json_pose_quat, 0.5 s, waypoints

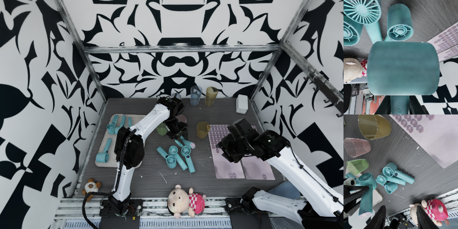R 192 -165 235, 34 29 -89, -68 -58 -45, 40. L 268 -6 175, -38 -49 -78, 64 -75 16, 22. Camera -119 66 887, 62 -1 -78, -1 -100 0
{"right": {"position": [0.192, -0.165, 0.235], "rotation": [0.210, -0.882, 0.410, -0.096], "gripper": 0.040}, "left": {"position": [0.268, -0.006, 0.175], "rotation": [0.181, 0.894, 0.305, -0.275], "gripper": 0.022}}

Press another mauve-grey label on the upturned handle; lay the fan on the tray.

{"right": {"position": [0.170, -0.308, 0.144], "rotation": [0.091, -0.819, 0.565, -0.045], "gripper": 0.041}, "left": {"position": [0.356, 0.144, 0.197], "rotation": [0.103, 0.982, 0.161, 0.004], "gripper": 0.010}}
